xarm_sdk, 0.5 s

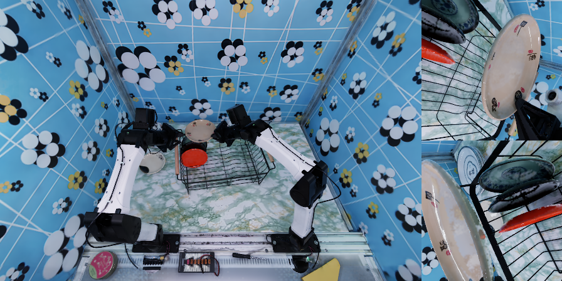R 394 48 272, 39 66 -65, -35 -54 -76, 5. L 345 195 320, 54 -55 -64, 46 -44 77, 36. Camera -134 56 882, 64 1 -77, 0 -100 -1
right.set_servo_cartesian([394.4, 48.2, 272.0, -130.2, 0.9, -31.5])
right.set_gripper_position(41)
left.set_servo_cartesian([345.4, 194.9, 319.8, 129.8, 1.1, 45.2])
left.set_gripper_position(330)

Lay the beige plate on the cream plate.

right.set_servo_cartesian([393.8, 47.8, 275.9, -129.7, 0.4, -31.8])
right.set_gripper_position(0)
left.set_servo_cartesian([345.3, 194.7, 319.8, 129.8, 1.1, 45.2])
left.set_gripper_position(326)
